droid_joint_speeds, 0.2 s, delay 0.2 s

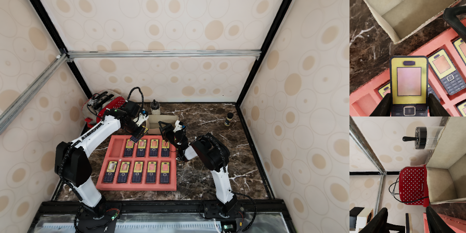R joints 36 120 50 70 -4 90, 425 19 137, 77 64 0, 0 0 -100, 56. L joints -22 101 88 -58 3 11, 365 141 152, 28 -16 -95, -57 -82 -2, 48. Camera -129 -55 885, 64 -1 -77, -1 -100 0

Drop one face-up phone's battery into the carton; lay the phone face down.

[0.08, 0.00, 0.00, 0.00, 0.01, 0.00, 0.40, -0.02, 0.06, 0.08, -0.04, 0.03, 0.06, 0.61]
